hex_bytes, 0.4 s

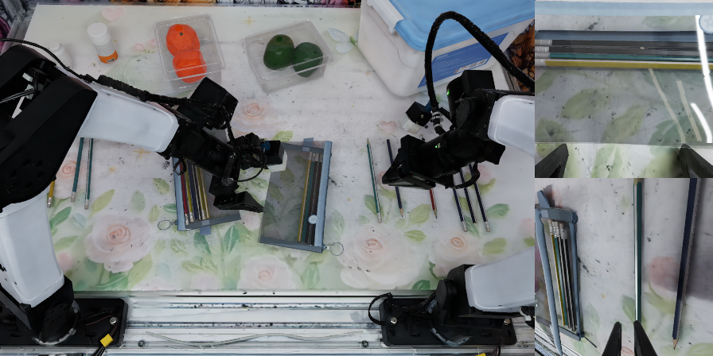R 231 648 359, -47 88 10, 88 48 -4, 11. L -1 691 365, 68 72 -11, -15 0 -99, 90. Camera 704, 2 88 48, 100 -2 0

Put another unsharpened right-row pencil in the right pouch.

9A4C456863C8837764E398008008008008008000A0
